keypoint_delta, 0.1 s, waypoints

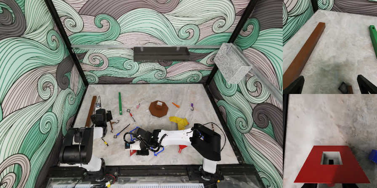R -22 862 263, -44 90 -4, -9 0 100, 39. L -289 809 506, -31 51 80, 94 4 34, 93. Camera 876, 0 76 65, 100 -1 0

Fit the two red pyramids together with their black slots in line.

R501500498505502507507502498 L500500500
